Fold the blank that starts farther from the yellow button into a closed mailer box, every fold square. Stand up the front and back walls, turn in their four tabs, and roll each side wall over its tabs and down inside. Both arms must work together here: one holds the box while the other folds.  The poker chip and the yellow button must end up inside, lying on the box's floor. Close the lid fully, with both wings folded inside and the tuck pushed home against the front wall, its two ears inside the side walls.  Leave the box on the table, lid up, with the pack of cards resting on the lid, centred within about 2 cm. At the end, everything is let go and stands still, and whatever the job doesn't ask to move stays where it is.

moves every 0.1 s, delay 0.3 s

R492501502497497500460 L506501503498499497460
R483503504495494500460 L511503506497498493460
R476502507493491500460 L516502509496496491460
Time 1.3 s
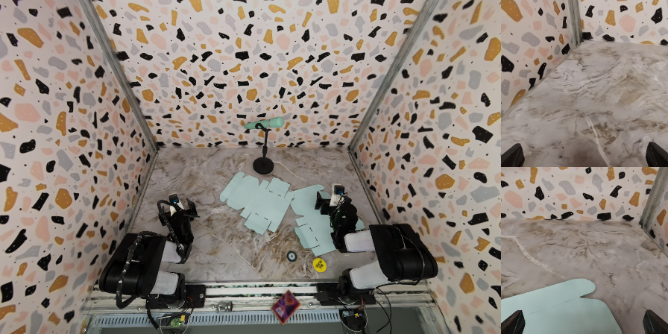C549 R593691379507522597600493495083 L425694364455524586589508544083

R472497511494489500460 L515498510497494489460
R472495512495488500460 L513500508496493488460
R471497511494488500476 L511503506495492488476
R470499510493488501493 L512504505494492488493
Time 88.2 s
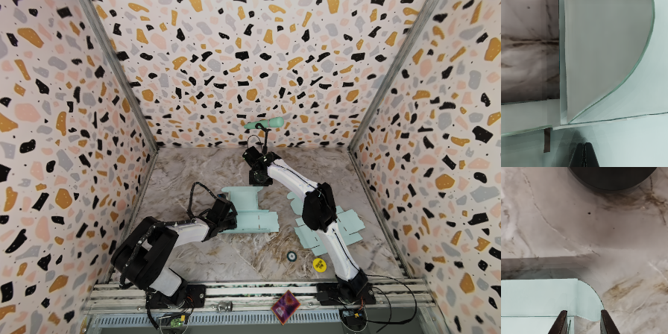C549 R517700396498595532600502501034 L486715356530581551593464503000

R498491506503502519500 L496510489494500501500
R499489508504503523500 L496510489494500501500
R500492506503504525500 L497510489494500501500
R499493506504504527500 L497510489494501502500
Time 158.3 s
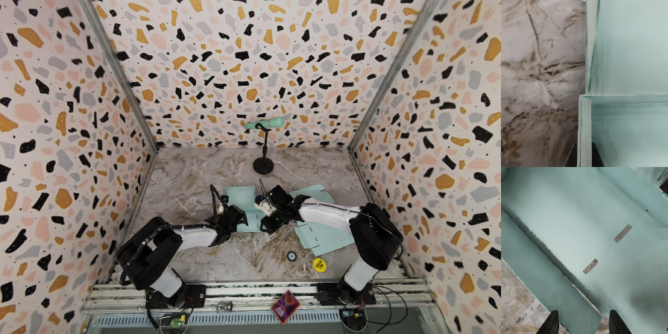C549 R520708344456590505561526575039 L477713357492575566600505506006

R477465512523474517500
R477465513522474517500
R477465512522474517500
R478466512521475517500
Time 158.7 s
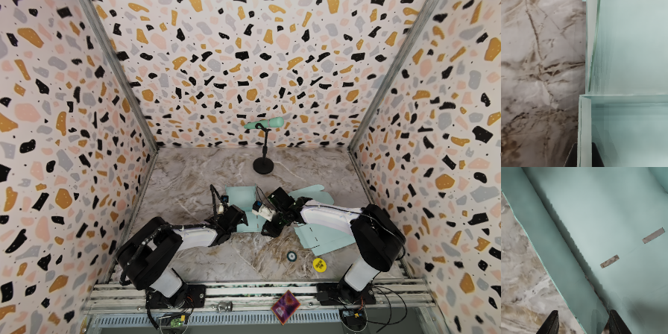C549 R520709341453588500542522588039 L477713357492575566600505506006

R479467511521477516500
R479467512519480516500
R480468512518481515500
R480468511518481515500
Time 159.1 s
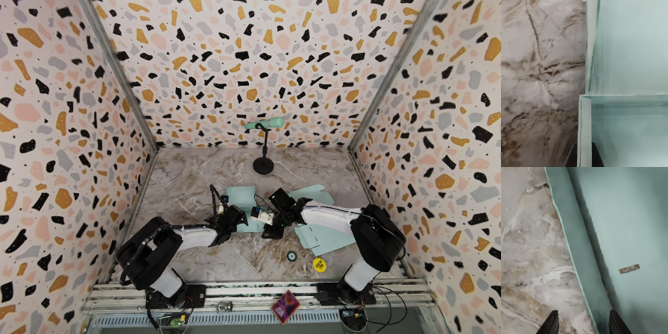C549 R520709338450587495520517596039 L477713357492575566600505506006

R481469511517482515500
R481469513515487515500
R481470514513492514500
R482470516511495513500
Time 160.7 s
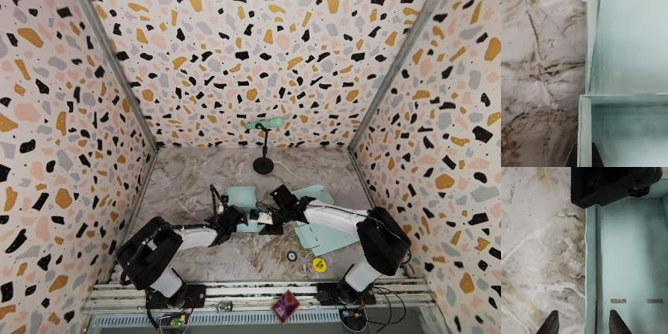C549 R515701340439579497495500600039 L477713357492575566600505506006

hold
R499507500504500500500
R496514500509500500500
R495520500513500500500
R497526499515501498500
R497522503517501499500
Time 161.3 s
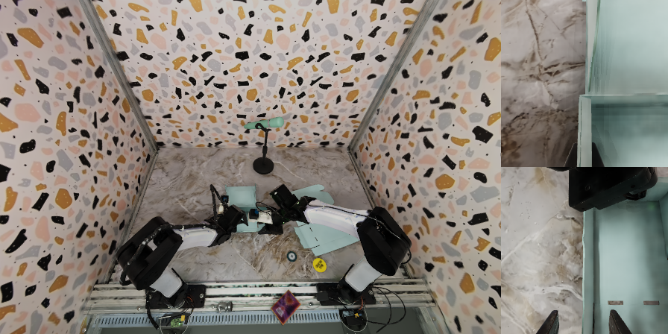C549 R513702340438578500494496600039 L477713357492575566600505506006

R498517507519502500500
R499514509520503500500
R499512509520503500500
R499507508516503500500
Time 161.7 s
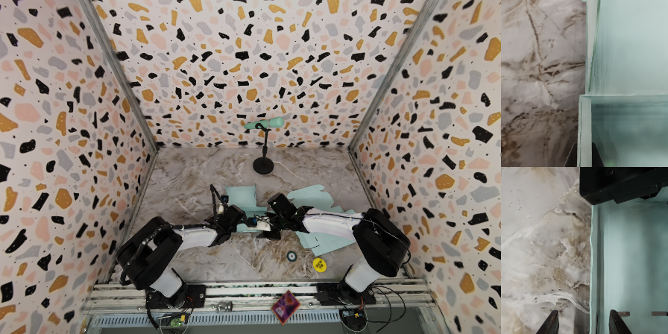C549 R512709339438578509493483598039 L477713357492575566600505506006

R500503508511503500500
R501501507507502500500
R503502505505502499500
R504504502503502499479
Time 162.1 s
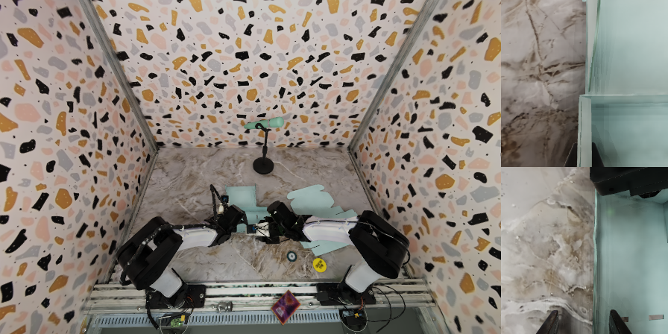C549 R511710340437576519493471595039 L477713357492575566600505506006

R505504501502502499479
R504504500501501499488
R502502500
hold
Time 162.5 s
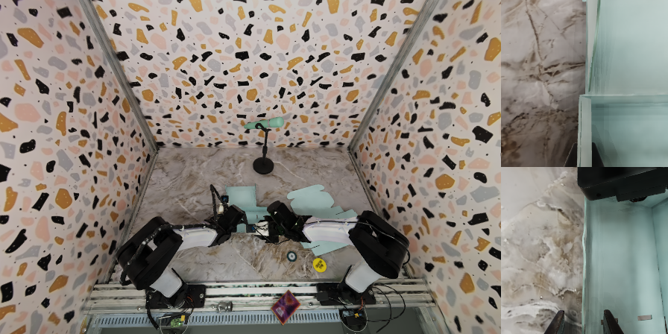C549 R512711341438575522494468595019 L477713357492575566600505506006

hold
R500501499500500500482
R500501499500500499482
R500501499500500499495
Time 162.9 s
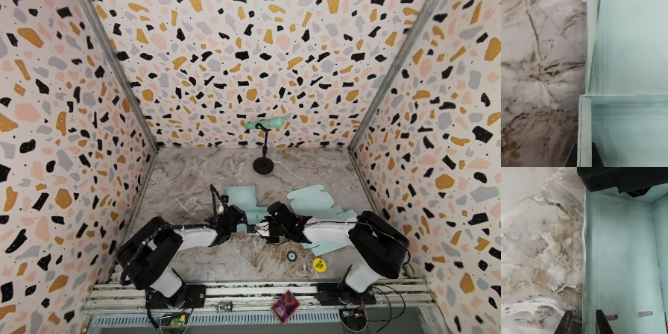C549 R512711341438575523495467594018 L477713357492575566600505506006

R500501498
R501501498
R500501498
R500501500494500499499
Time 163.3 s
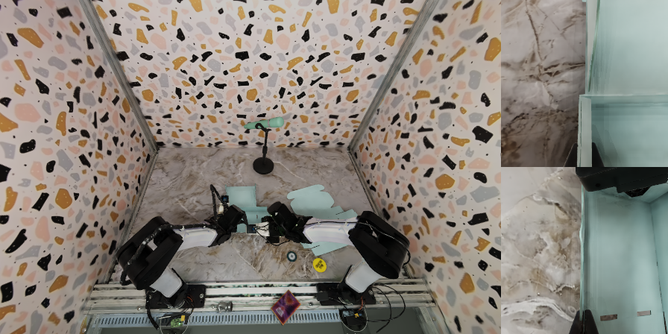C549 R512711341438575523495467594001 L477713357492575566600505506006

R501500501489500499499
R500500502484500499499
R499502502480499500499
R499503502478500500499
R499504501477500500499
R499504500478500500499
R499504500479500500499
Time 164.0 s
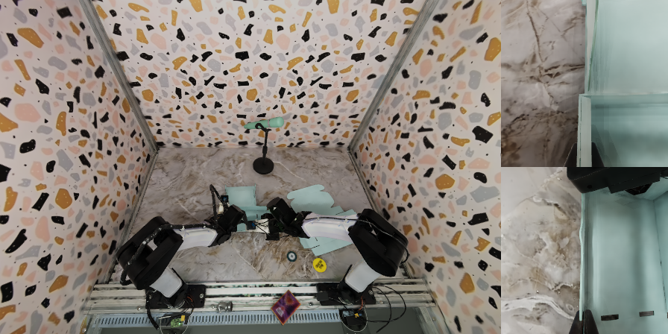C549 R512710343439578514494478597001 L477713358492574567600505507006

R499504499481501501499 L501500499
R499503499481501501499 L502500498
R499502499485501501499 L502500499
R499502498487501502499
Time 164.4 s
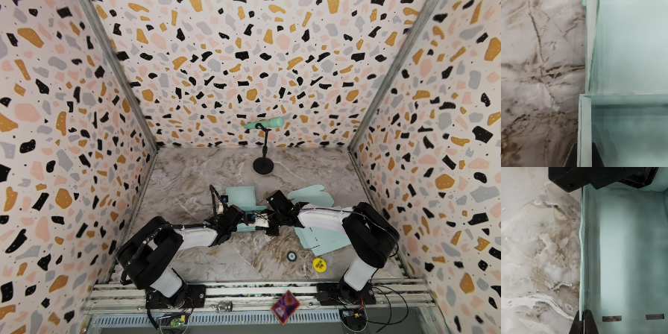C549 R512710344441580502493492599001 L477713358492574567600504508006

R499502498490502502499
R499502498491502502499
R499501498491502502499
R499501498491502502499
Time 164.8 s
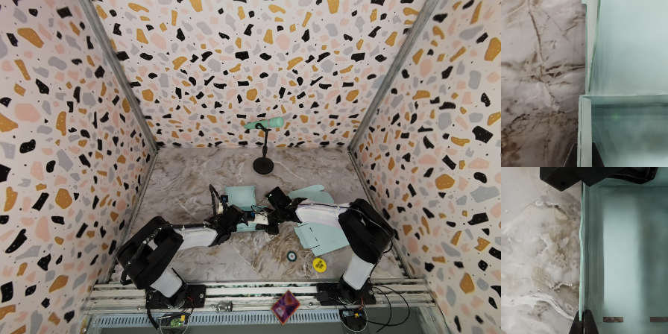C549 R512711344441581498493498600001 L477713358492574566600504508006

R499501498492502502499
R498501497493502502499
R499501497494501502499
R499501497495501501499
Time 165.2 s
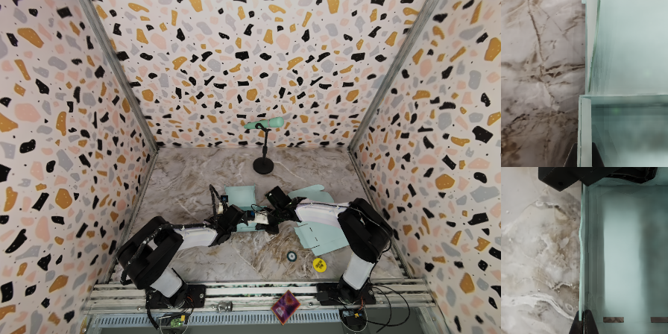C549 R512711344441581496493500600001 L477713358492574566600504508006

R499501497497501501499
R499501497
R499501497 L501500498
R499501497 L501500498
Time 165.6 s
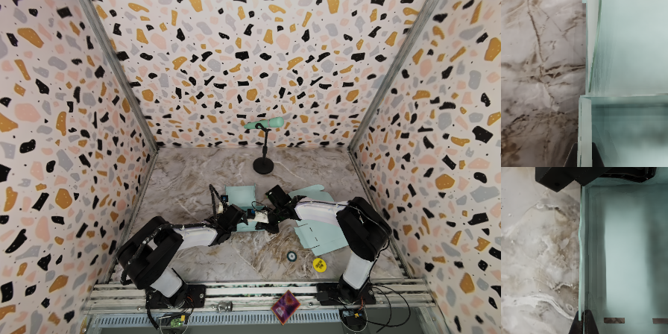C549 R512711344440580493494504600001 L477713358492575566600504507006

R499501497499500500514 L501500498
R499501497499500500505 L501500498
R499501498
R502501502505497499500
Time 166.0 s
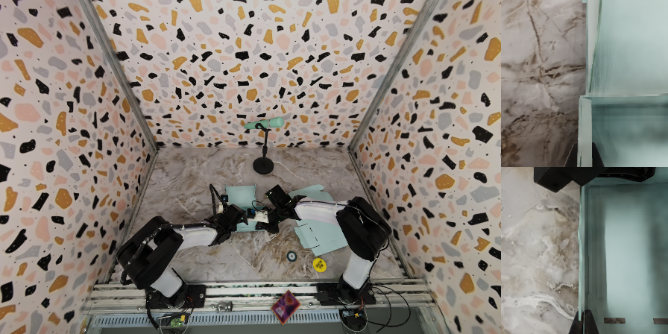C549 R512711344439579491496508600006 L477713358492575566600504507006

R503501501505497498500
R503501501505497498500
R503501501505497498500
R503501501504498498500
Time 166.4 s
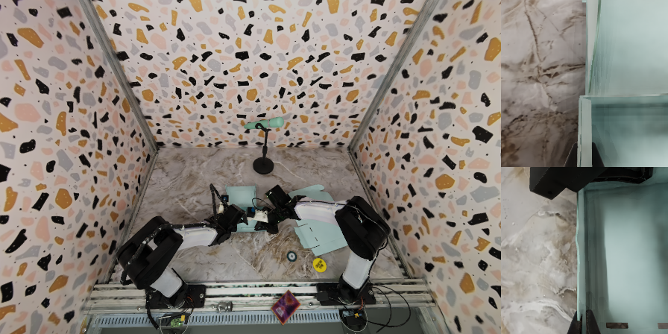C549 R511711344438578491497510599003 L478713358493575566600504506006

R503501501503499498500
R502501501502500498521
R502501501502501498521
R502500502501501499511
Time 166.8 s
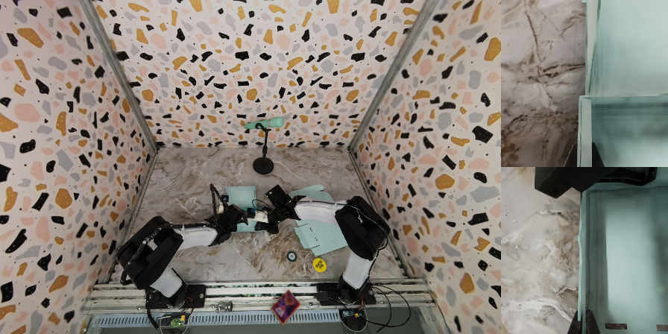C549 R511711344438578491494507600003 L478713358493575566600505506006

R501498504 L498500500
R500496504 L498500500
R500496503 L498500500
R499496502 L498500500
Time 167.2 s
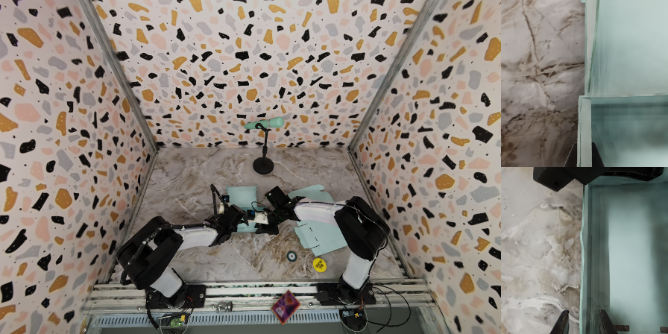C549 R512712343440580491494507600023 L478713357493575566600505505006

R499496502 L498500500
R499497502 L498500500
R499497502 L498500500
R499498502 L498500500
R499498502
R499498502
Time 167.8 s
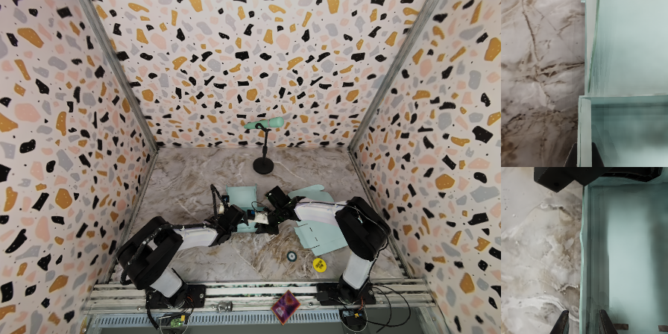C549 R512711343440579492494506600023 L478713357493575566600504505006

R499498502
R499498502
R499498502
R499498501
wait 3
R503491499501500500500
R507482499502501499500
R510475499503501499500
R512474500504501498500
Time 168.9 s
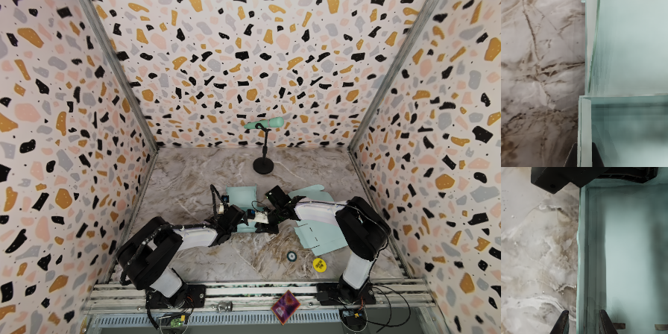C549 R512710343440579492495506600023 L478713357493575566600504505006

R514482503499507495500
R516491506493512492500
R518497509489517491500
R519498510486520491500
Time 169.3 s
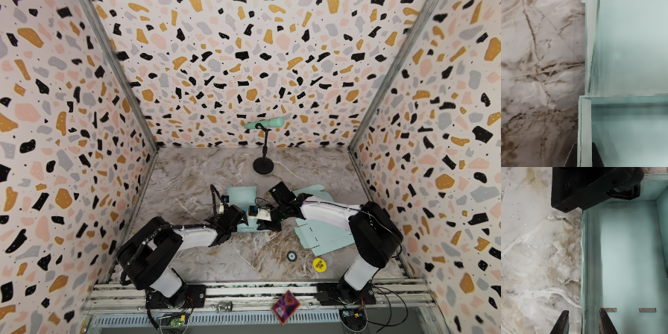C549 R514701344438579496496502600023 L478713357493575566600504505006

R519499509485522490500
R518498508485522490500
R515502510485523491476
R513507512486523491476
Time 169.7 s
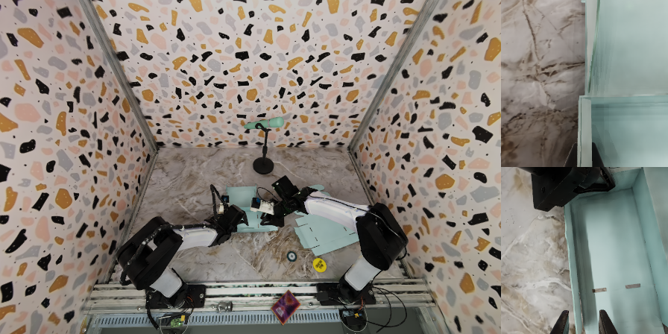C549 R518697348442582498513512598023 L478713357493575566600504505006

R511511515486524491493
R509515516486524491500
R509516517486525491500
R509516517486525491500
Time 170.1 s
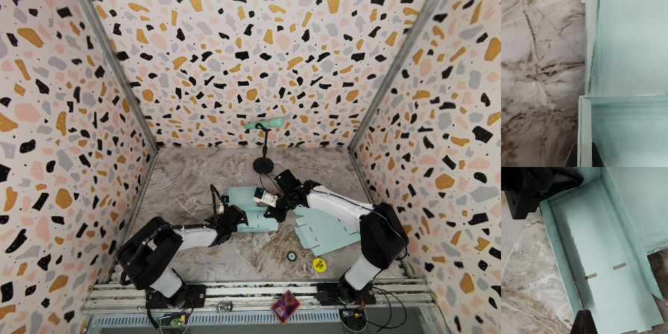C549 R521694352446584501534521592000 L478713357493575566600504505006

R509515518487525491500
R509515519487525491500
R509515518487525491500
R509515517487525491500
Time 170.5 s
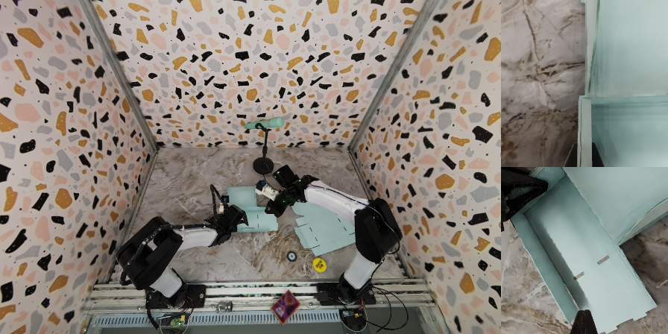C549 R522695358452587503557529577000 L478713357493575566600504505006

R509516517487525491500
R510516517487525491500
R508519515487524491500
R506521514488523492500
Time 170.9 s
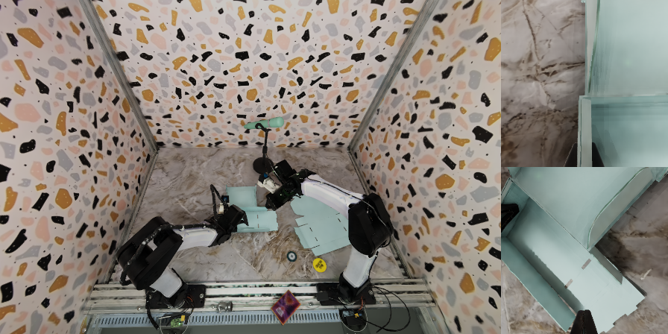C549 R523695365457590504574533559000 L478713357493575566600504505006

R504523512489523493500
R504523512490523493500
R503522512491522494500
R503521512492519494500
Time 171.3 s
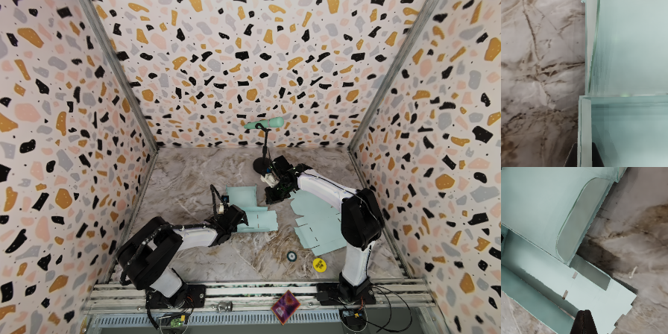C549 R523697369461592504585534541000 L478713357493575566600504505006

R503520511493517495500
R503520510493515495500
R504519509494515495500
R503519509494514494500
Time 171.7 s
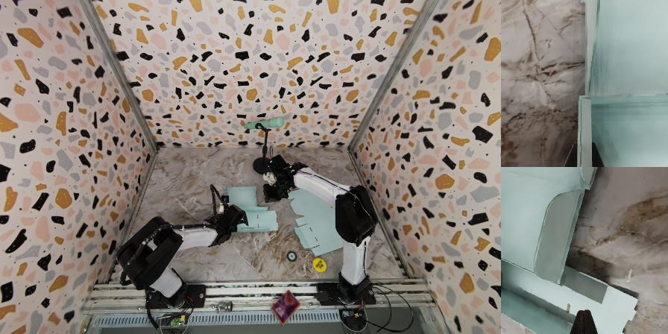C549 R523699373464593505592534521000 L478713357493575566600504505006

R504519507495512494500
R504517505496509495500
R505517502496506495500
R504515501497503496500
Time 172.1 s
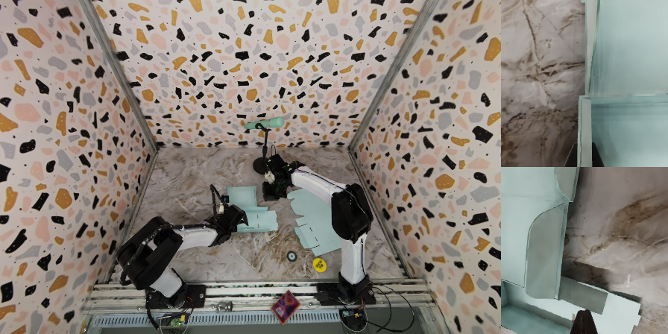C549 R522700375466594506594533509000 L478713357493575566600504505006

R504515501498502496500
R504515501498501496500
R504516501498501496500
R503514501498501496500
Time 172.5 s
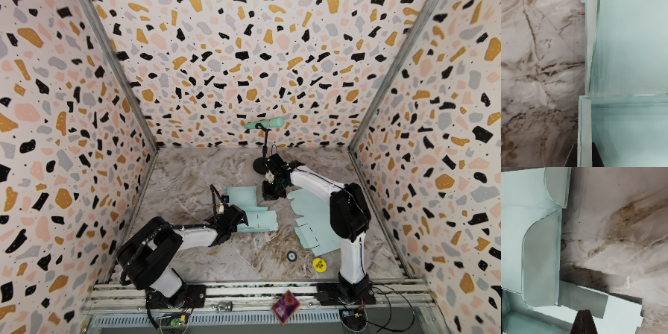C549 R523701375467594506594533506000 L478713357493575566600504505006

R503509501
R501502501
hold
R500498500
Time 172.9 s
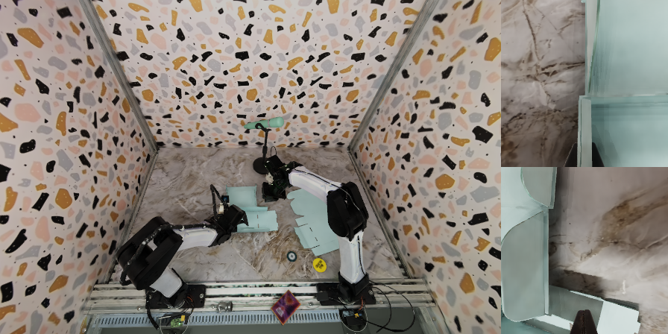C549 R524705375470595504595530504000 L478713357493575566600504505006

hold
hold
hold
R499507498
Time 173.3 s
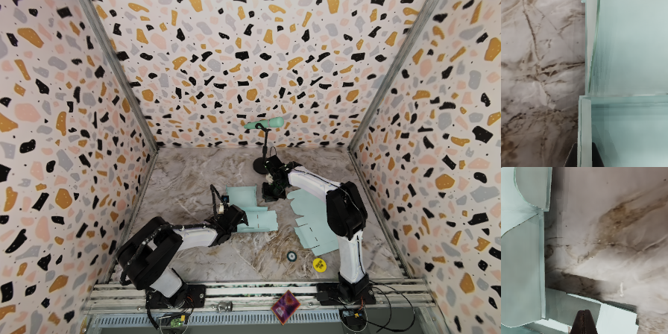C549 R524705376470595504595530504000 L478713357493575566600504505006

R498514497
R497522497
R496528495500499500500
R495523492
R495517490
R493510485
R491506481
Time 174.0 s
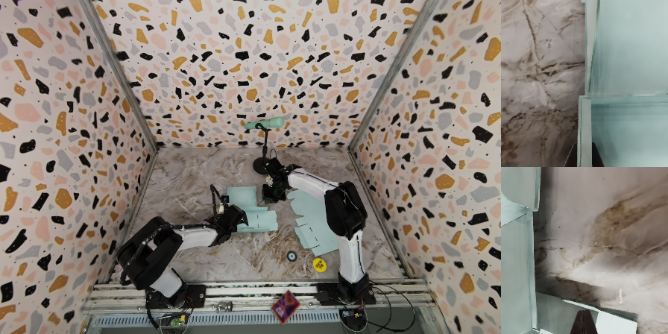C549 R524709375470595504595529504000 L478713357493575566600504505006

R489502477
R488495476502499502500
R486491478503500503500
R485490480504500503500
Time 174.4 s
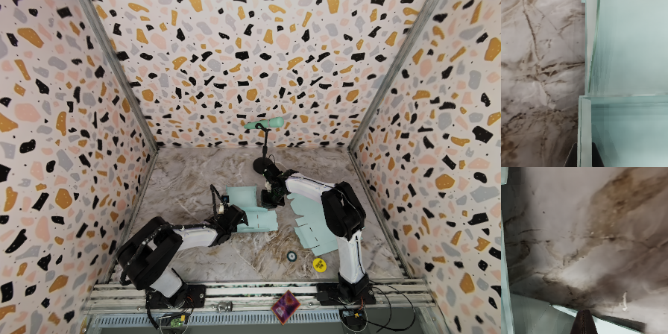C549 R523715369472596501596527503000 L478713357493575566600504505006

R485493483504500503500
R485495485503500502500
R486495491503501502500
R488494495502501502500
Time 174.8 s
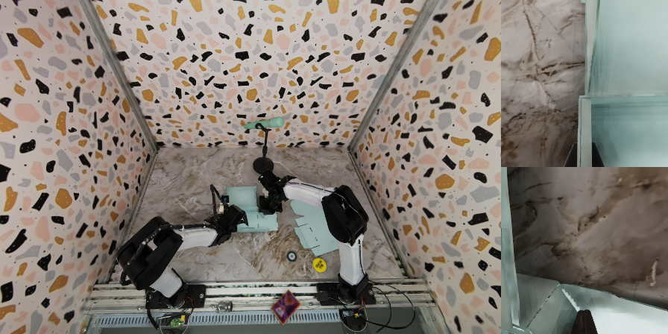C549 R519714363472596502596528505000 L478713357493575566600504505006

R503489491502501502500
R515483485502500502500
R526481476502500502500
R530480472503499502500
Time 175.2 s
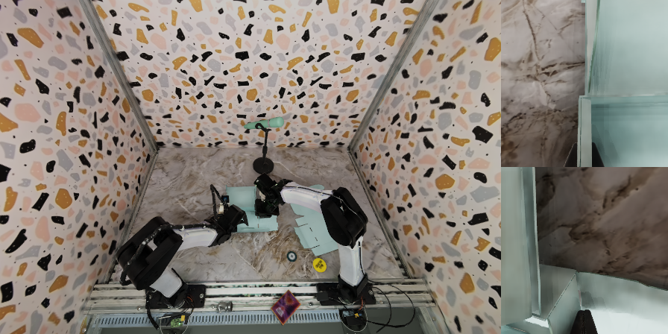C549 R517714359472596502596528504000 L478713357493575566600504505006

R524486480502499502500
R522494478
R522500473
R517507465
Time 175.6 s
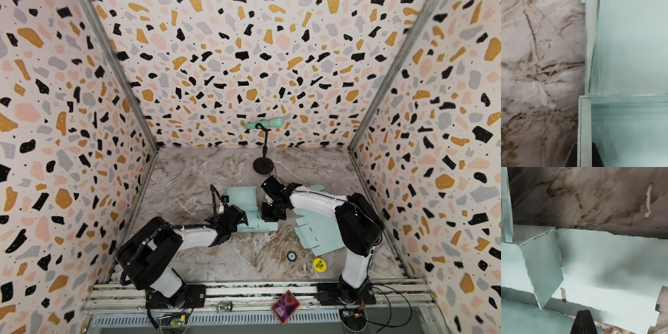C549 R525708352471596504596529503000 L478713357493575566600504505006

R507507465502498502500
R493507474503499503500
R486509478503499502500
R483508488503500502500
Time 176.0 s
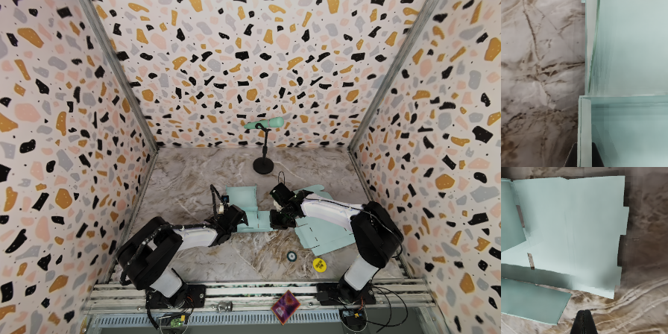C549 R532711341472596502596528504000 L478713357493575566600504505006

R484508494503501502500
R487508499502501502500
R489510500
R492509503
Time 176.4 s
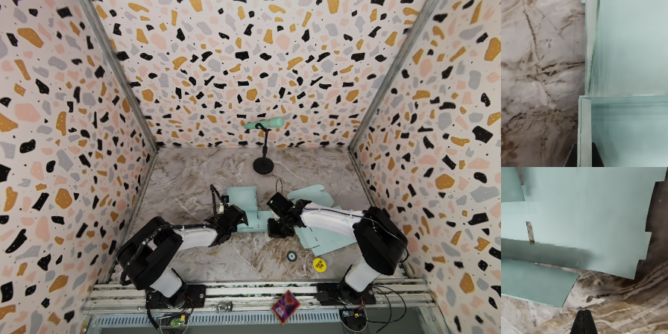C549 R527712337470595503595529506000 L478713357493575566600504505006

R492506505
R491502511
R489499517503500502500
R487498522503500502500
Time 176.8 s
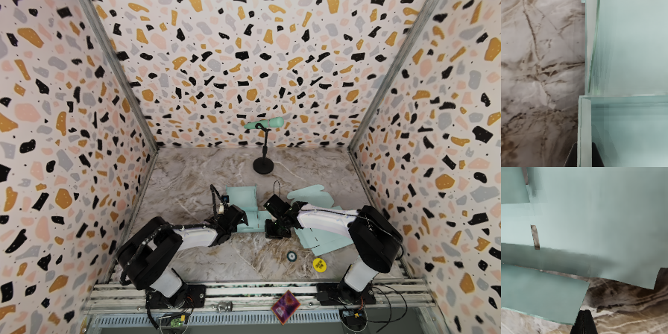C549 R526715337471596502596529504000 L478713357493575566600504505006

R488498527
R488498529
R488498526
R487498519
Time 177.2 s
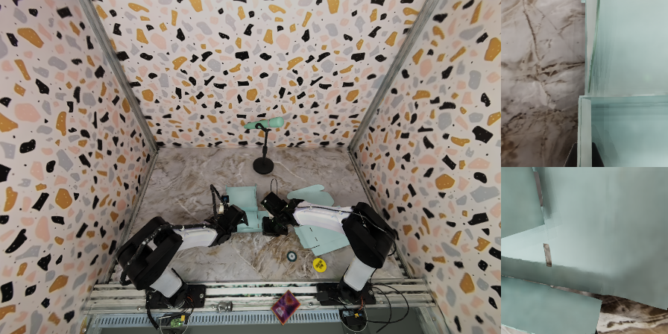C549 R522714344470595504595530503000 L478713357493575566600504505006

R487498514500497499500
R489499507499497499500
R492500502
R510497502499498496500
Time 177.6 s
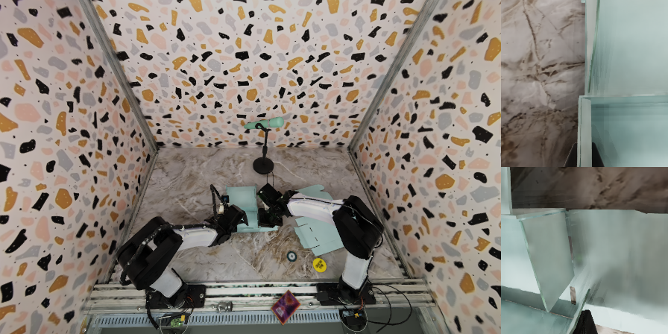C549 R517713351469595506595531503000 L478713357493575566600504505006

R525492504500498493500
R531490507500498492500
R534490509501498491500
R532490508502497490500
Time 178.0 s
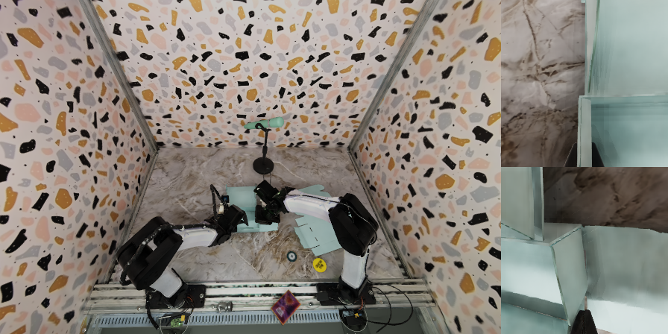C549 R520712353473596504596527503000 L478713357493575566600504505006

R531491506503496489540
R529491506503496490540
R522491504503497492535
R513496503503497496511
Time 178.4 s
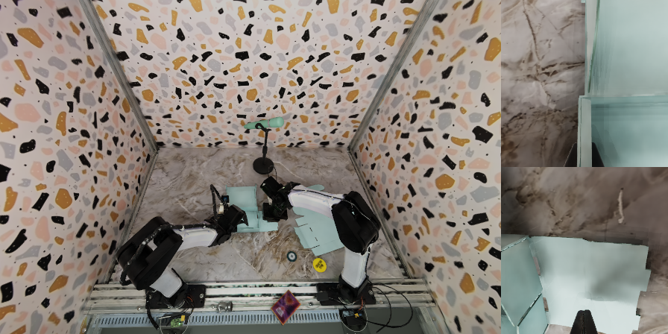C549 R529712355483599503599517503026 L478713357493575566600504506006

R505501502503498498505
R502504501502498500500
R501507501
R501509499
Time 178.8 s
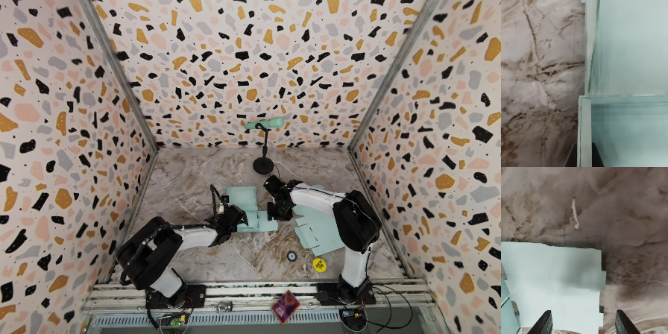C549 R533713356488599503599512504049 L478713357493575566600504506006

R502512498
R502515497
R501516497
R502516496
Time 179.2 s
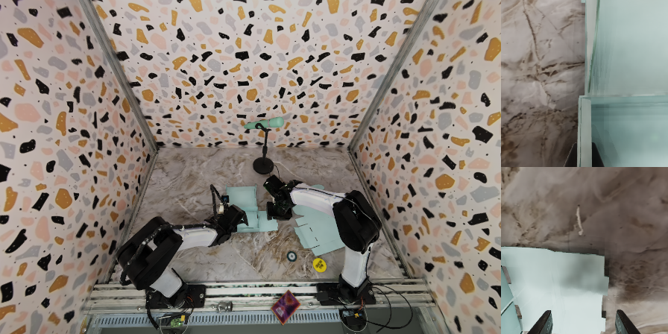C549 R532713357487599505599513504049 L478713357493575566600504506006

R502514496
R502511496
R502509496
R502508495
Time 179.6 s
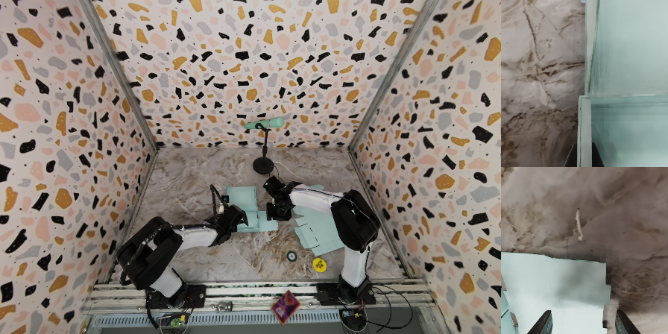C549 R532715357487599505599513504049 L478713357493575566600504506006

R503508495
R503508495
R503507496
R502505497
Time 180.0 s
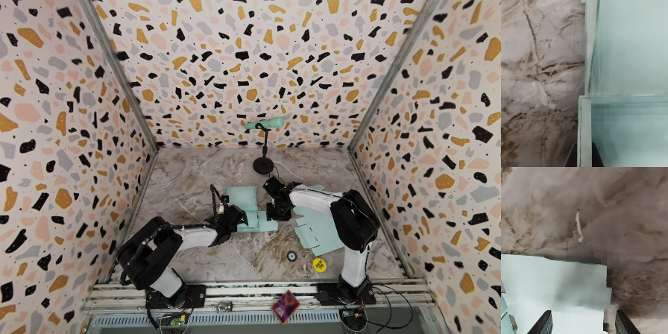C549 R532716357487599505599513504049 L478713357493575566600504506006

R502505497
R499494500
R496482503
R486483506
R476485511
R474493506
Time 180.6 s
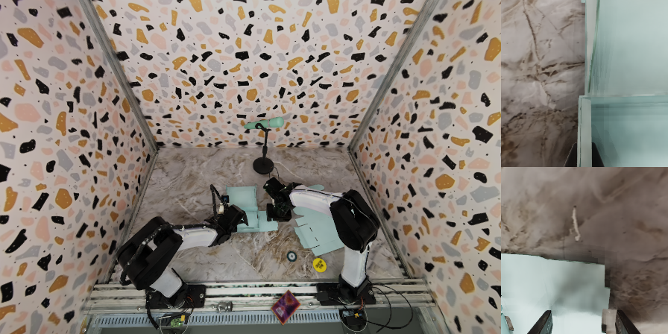C549 R533715357488599505599512504049 L478713357493575566600504506006

R477499500
R485498497
R490495499
R494494501
